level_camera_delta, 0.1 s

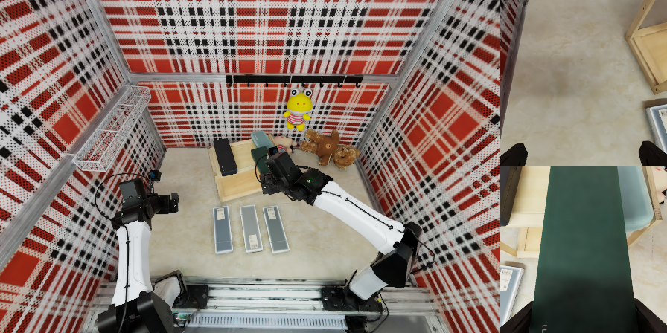R 85 608 447, -19 71 67, 95 -3 30, 68. L -321 673 399, 1 72 69, 100 -1 -1, 86. Camera 882, 0 77 64, 100 0 0

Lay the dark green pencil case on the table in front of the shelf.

R525491465504505504459 L500500500500500500499
